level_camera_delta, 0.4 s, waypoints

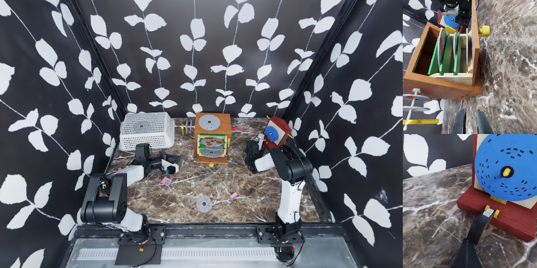R 351 801 590, 46 34 82, 87 0 -49, 0. L -112 730 440, 86 33 40, -4 81 -59, 13. Camera 856, 1 77 64, 100 -1 0

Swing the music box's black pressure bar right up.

R510472505501502501500 L500500500501501499499
